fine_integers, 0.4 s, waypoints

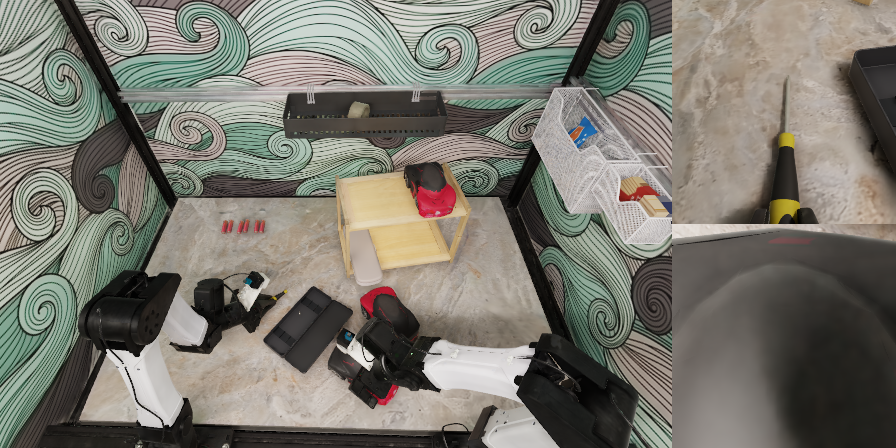R 160 -75 20, 23 37 -90, 85 -52 0, 93. L 340 179 13, 61 -62 -50, -71 -71 1, 15. Camera -128 -43 859, 66 5 -75, 3 -100 -4
15985,-7469,2007,-24964,-14010,-5737,9310,34009,17901,1265,22388,-9223,12932,1487

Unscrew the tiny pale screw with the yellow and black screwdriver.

16650,-6251,3205,-24432,-14004,-6407,6862,34016,17898,1264,22388,-9223,12932,0
